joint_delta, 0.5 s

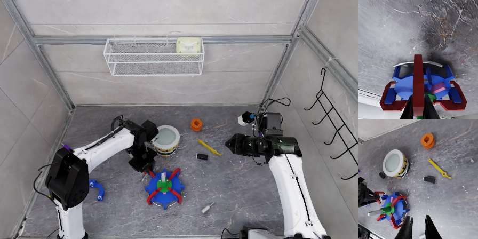R joints -4 69 71 -57 -28 7, 299 -252 250, 53 42 -74, 9 -89 -45, 18. L joints -35 112 91 -71 14 -80, 276 68 92, -17 -18 -97, 72 -69 0, 10. Camera -120 -51 885, 65 -1 -76, -2 -100 0

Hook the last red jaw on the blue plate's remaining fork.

R500500500500500500499 L499518512503499485490
